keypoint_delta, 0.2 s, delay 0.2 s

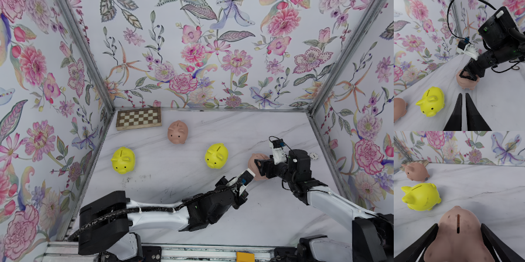R 271 769 476, -37 52 77, 93 16 34, 74. L 153 679 349, 65 20 73, 69 25 -68, 8. Camera 884, -1 77 64, 100 1 0

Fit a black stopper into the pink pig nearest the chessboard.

R508519517563477548494448514 L500500500497499503503501497
